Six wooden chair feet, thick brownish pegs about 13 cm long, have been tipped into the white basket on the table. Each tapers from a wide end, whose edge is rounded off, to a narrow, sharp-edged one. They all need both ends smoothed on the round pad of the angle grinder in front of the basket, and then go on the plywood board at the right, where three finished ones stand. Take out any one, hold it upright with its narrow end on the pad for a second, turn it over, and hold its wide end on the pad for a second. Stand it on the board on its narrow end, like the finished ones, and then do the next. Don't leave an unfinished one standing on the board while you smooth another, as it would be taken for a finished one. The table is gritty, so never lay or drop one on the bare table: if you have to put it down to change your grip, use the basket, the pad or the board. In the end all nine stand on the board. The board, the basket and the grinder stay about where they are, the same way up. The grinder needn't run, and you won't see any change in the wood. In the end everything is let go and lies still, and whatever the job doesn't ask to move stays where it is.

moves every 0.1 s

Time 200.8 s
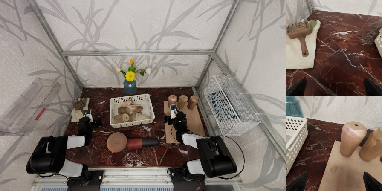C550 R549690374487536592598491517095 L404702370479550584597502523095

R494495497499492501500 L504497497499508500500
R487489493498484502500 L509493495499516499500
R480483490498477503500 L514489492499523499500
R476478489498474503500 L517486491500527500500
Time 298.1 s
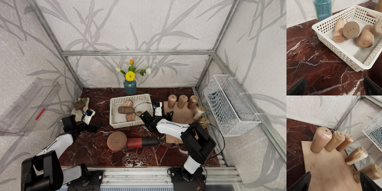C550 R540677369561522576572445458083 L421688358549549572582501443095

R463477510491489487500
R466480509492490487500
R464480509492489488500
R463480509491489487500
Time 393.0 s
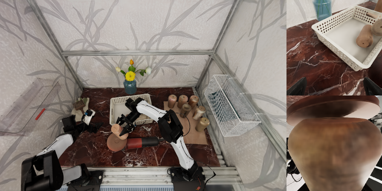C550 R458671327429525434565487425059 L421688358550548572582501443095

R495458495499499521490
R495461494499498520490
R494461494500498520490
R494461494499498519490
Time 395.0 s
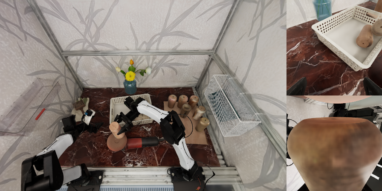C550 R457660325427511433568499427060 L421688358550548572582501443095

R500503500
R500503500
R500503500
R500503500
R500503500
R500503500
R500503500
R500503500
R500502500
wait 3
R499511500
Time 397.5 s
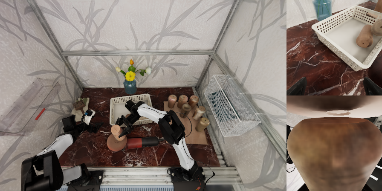C550 R457668325427511433568501427059 L421688358550548572582502443095

R498516502
R498514502
R498513501
R499513501
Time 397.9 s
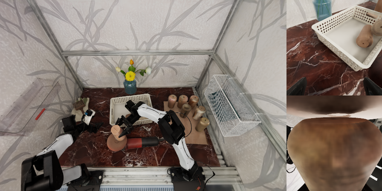C550 R457669325427511433568501427059 L421688358550548572582502443095

R499513501
R499511501
R499510501
R499510500
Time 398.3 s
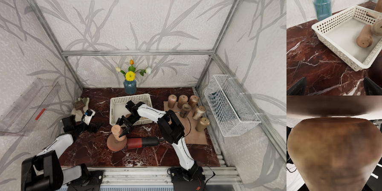C550 R457670326427508433568500426059 L421688358550548572582502443095

R499510500501500497490
R499510500502500497490
R499509500503500497490
R499509500503500497490
R499509500502500497490
R499509500502500497490
R499508500502500497490
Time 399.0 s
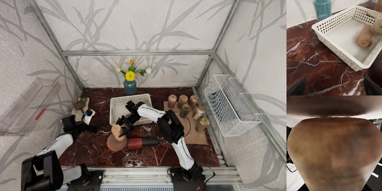C550 R457670326426508433567499426059 L421688358550548572582502443095

R499508500502500497490
R499508500502500497490
R499508500502500498490
R499507500502500498490
R500507500503500498490
R499507500503500498490
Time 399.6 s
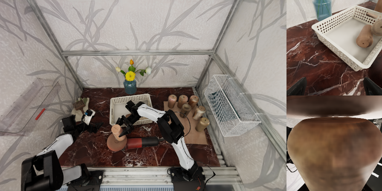C550 R457670326426508433567499426059 L421688358550548572582502443095

R499507500503500498490
R500507500503500498490
R500507500502500498490
R500507500502500498490
R500507500502500498490
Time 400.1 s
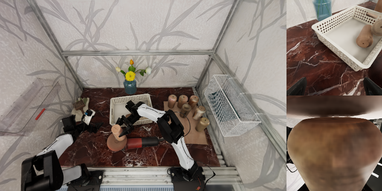C550 R457670326427508433568499426059 L421688358550548572582502443095

R500483500502500498490
R499459500502500498490
R500440499506500495490
R504422499506501495490
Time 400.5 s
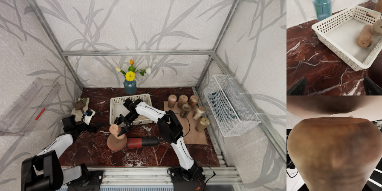C550 R455667327428523434568500426059 L421688358550548572582502443095

R507426497
R521425493501503498490
R534426490502505494490
R531429490502504498490
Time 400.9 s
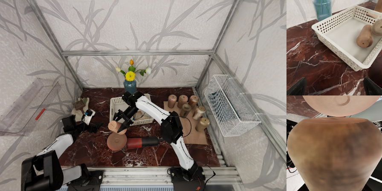C550 R457659329431538438566498425059 L421688358550548572582502443095

R524431489500503505490
R533440487501504505490
R542446487504506504490
R547446489506507503490
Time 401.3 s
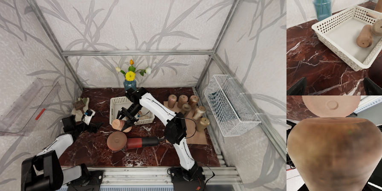C550 R466655329433549444563497423059 L421688358550548572582502443095

R551448489509508503490
R550455489511508502490
R545464486509507502490
R544470488509507500490
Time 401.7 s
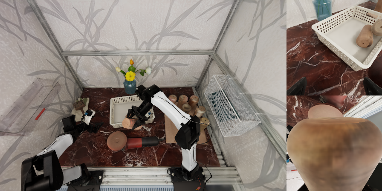C550 R480653330435562456557501418059 L421688358550548572582502443095

R543475489511507500490
R539475489510507501490
R539477489511506500490
R539478490513506499490
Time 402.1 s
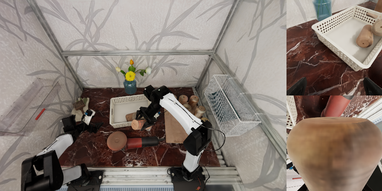C550 R494655330442574467553503415059 L421688358550548572582502443095

R533480490511505500490
R536483490512505498490
R537485490513505497490
R532484489512505499490
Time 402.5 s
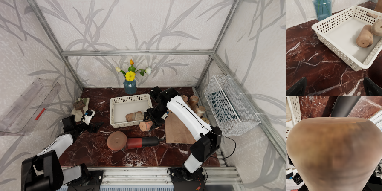C550 R506659331452585478550506413059 L421688358550548572582502443095

R533486490513505498490
R534488492514504496490
R528488493512504498490
R530490494513503496490
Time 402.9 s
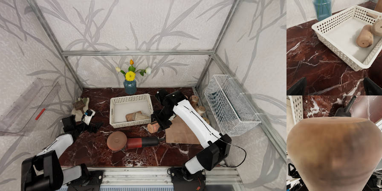C550 R517662331464593489548509413059 L421688358550548572582502443095

R533492495515503494490
R526490494513503497490
R529492495514503495490
R532494497516502493490
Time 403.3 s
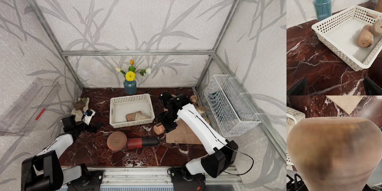C550 R527665331478598499549510413059 L421688358550548572582502443095

R525493496513502496490
R528494497514502494490
R530496499516502492490
R537501499518501488490
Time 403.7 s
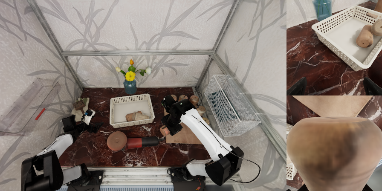C550 R537669330494599509551511415059 L421688358550548572582502443095

R540502501519501486490
R540501504520501485490
R540502506521501484490
R540502507521501483490
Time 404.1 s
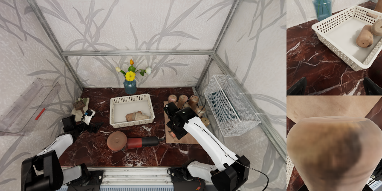C550 R550674330516596521555509417059 L421688358550548572582502443095

R539502508521501483490
R538501510522501482490
R537501511522502482490
R536500512522502481490
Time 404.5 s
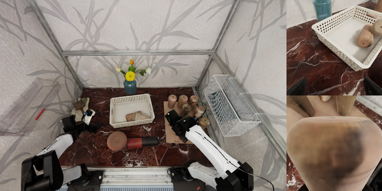C550 R563680331538586533558506419059 L421688358550548572582502443095

R536499512523503481490
R536498513523504480490
R535497513523505480490
R534496514523507480490
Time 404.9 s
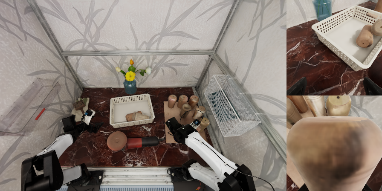C550 R573686332557570542559500419059 L421688358550548572582502443095

R533495514523508480490
R533494513523510480490
R532494513522511479490
R531494513522513479490
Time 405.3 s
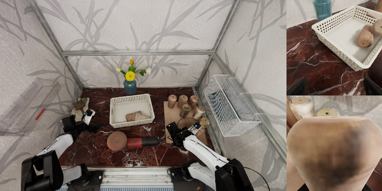C550 R584691333575549544553494415059 L421688358550548572582502443095

R529493513522514480490
R519488512520510487490
R516487511520510488490
R515487510519510489490
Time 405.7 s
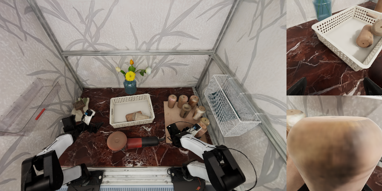C550 R590693335586531540544492411059 L421688358550548572582502443095

R517491507517511488490
R513490505515508492490
R510488505515507494490
R508488506515507494490
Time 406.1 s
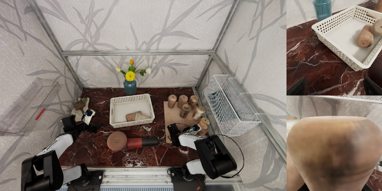C550 R594694335591520535537492408059 L421688358550548572582502443095

R509491505513508494490
R509492504513508494490
R509490506515508495490
R508488507516507495490
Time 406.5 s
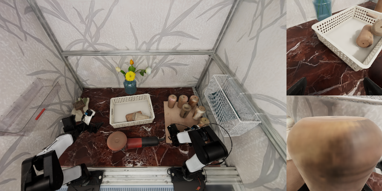C550 R596697335595512530531488406059 L421688358550548572582502443095

R505487507515505498490
R503486506514504499490
R502485506513503501490
R502487505512502501490
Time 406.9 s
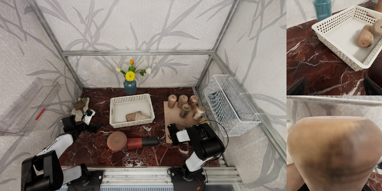C550 R597696336595509529529491405059 L421688358550548572582502443095

R503488503510502501490
R503488502509502501490
R503489500507502500490
R501492500505501500490
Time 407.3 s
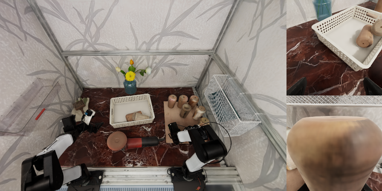C550 R597694337596508528528498404059 L421688358550548572582502443095

R501496499
R501498499
R501498499
hold
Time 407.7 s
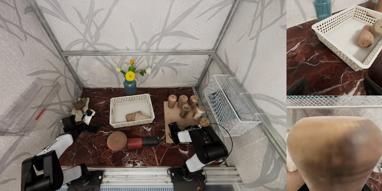C550 R597693337596508528528501404059 L421688358550548572582502443095

hold
hold
hold
R500509500
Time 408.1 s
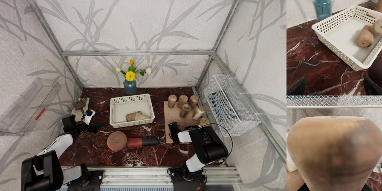C550 R597693337596508528528501404059 L421688358550548572582502443095

R500516500
R500518500
R500518500
R500515501
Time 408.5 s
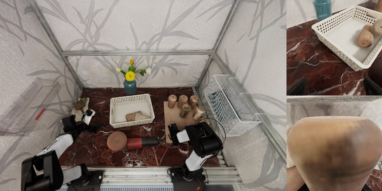C550 R597698337596508528528499404059 L421688358550548572582502443095

R500515501
R500513501
R500511501
R500511501
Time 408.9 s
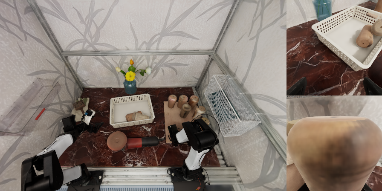C550 R597702337596507528528501404059 L421688358550548572582502443095

R500511500
R500510500
R500509499
R500507499
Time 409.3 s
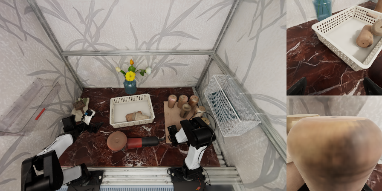C550 R597704337596507528528501404059 L421688358550548572582502443095

R500505499
R500504499
R500503499
R500503499
R500504499
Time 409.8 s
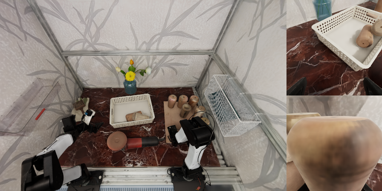C550 R597704337596507528528501404059 L421688358550548572582502443095

R500503499
hold
hold
hold
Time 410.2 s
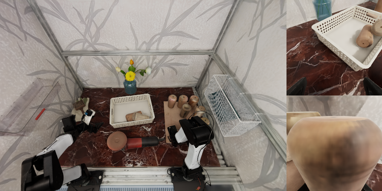C550 R598705337596507527527500404059 L421688358550548572582502443095

R500501500500500501525
R500501500500500501525
R500501500500500501522
R499503501
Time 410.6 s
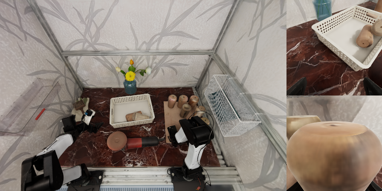C550 R598703336596504527527500404083 L421688358550548572582502443095

R489493500498493503500
R480483498498487504500
R478481496499485504500
R480482494499485504500 L514497503498505499483
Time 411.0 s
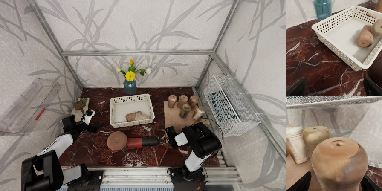C550 R592696336593503537537505407083 L421688358550548572582502443091

R482487492498486503500 L529493507497510498483
R481487493498485502500 L539491509495513497490
R480488495499484503500 L543493508493513497500
R480490495498483503500 L542495506491512496500
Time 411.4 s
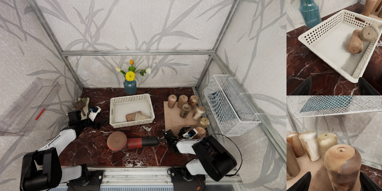C550 R585689335585503552552511415083 L433684362560548564573500431078

R481491495497483503500 L541497506490512497500
R480493498496482503512 L541498506489511497500
R479496499494482503512 L542499506488511498500
R478499501492481502506 L541500505487511498500
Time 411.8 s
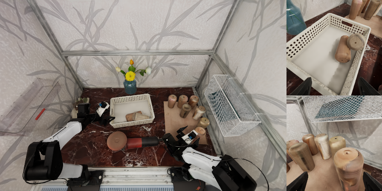C550 R579683334575502566565517426094 L448681365570551551562494422078

R476501502490480502500 L541501505486510499500
R476504502488479502500 L541503504486510500500
R475506503487479502500 L541505502485510500500
R474507504486478501500 L541508503485509501500
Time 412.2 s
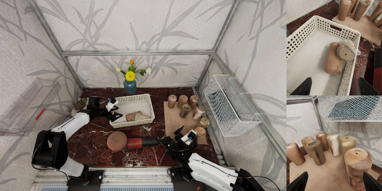C550 R572680333563505578576518437094 L462679368576554536551486415078

R473507505486478501500 L541510503484509502500
R472506505487477501500 L541511502484509503500
R469505506486477500500 L540517501485508504500
R467504506486476500500 L538523499485507504500
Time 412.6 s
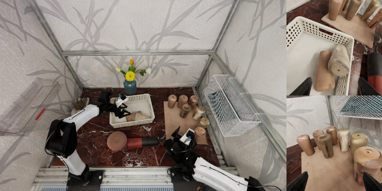C550 R566679333549512587586513450094 L476680371578558522541478412078

R467503506486476500500 L534527498485506504500
R462499508486474501500 L520522497488504504500
R457497510484472500500 L508514497492501503500
R453495514483469499500 L500508496494500502500
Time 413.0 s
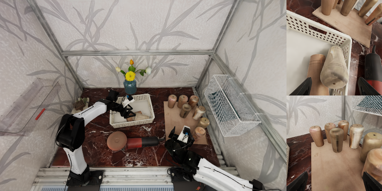C550 R559678335532521592594507465094 L484685370578562512537471412078

R451494516482468498500 L499505497496499502500
R452494518482467497500 L499505498497499502500
R450493520483465497500 L499505498497499502500
R450491522485463499500 L498505499
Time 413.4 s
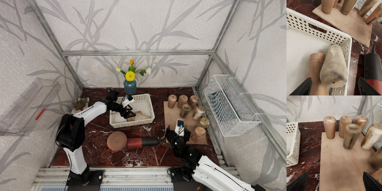C550 R551678340516538591599496485094 L483685370577563512538470413078

R450488522487461500500 L499504499
R451486523490460501500 L500503500
R451483522492458502500 L500503500
R452482521496456504500
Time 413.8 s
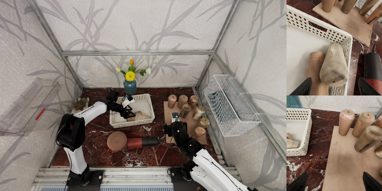C550 R546678347496553585599492509094 L483686370576564511539469413078

R453479519499455506500
R454477517503455508500
R454474516505455509500
R456472514509455511500
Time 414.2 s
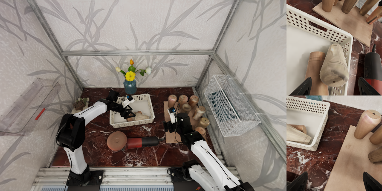C550 R541679352472560575593497537094 L483686370576564511539469413078

R458469512512457512500
R463470507513464512500
R465470505514466512500
R468469505515468512500
